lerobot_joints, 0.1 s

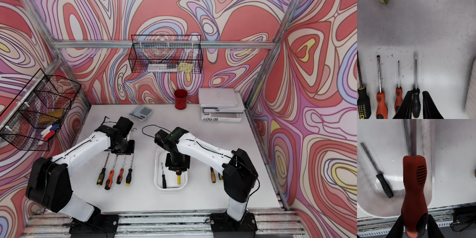R joints 50 103 85 -78 -1 56, 197 -66 131, -7 -6 -100, -12 -99 7, 29. L joints -23 90 66 -52 -5 -20, 308 192 109, 25 0 -97, 0 -100 0, 12. Camera -122 -57 883, 64 -1 -77, -1 -100 0
{"right_j1.pos": 50.1, "right_j2.pos": 103.0, "right_j3.pos": 85.4, "right_j4.pos": -78.0, "right_j5.pos": -1.2, "right_j6.pos": 56.2, "right_grip.pos": 32, "left_j1.pos": -22.5, "left_j2.pos": 90.3, "left_j3.pos": 66.2, "left_j4.pos": -52.4, "left_j5.pos": -5.2, "left_j6.pos": -20.4, "left_grip.pos": 13}

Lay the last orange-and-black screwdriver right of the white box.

{"right_j1.pos": 38.1, "right_j2.pos": 87.4, "right_j3.pos": 68.9, "right_j4.pos": -73.2, "right_j5.pos": 1.0, "right_j6.pos": 39.6, "right_grip.pos": 0, "left_j1.pos": -28.7, "left_j2.pos": 90.2, "left_j3.pos": 67.1, "left_j4.pos": -53.9, "left_j5.pos": -6.6, "left_j6.pos": -26.4, "left_grip.pos": 13}
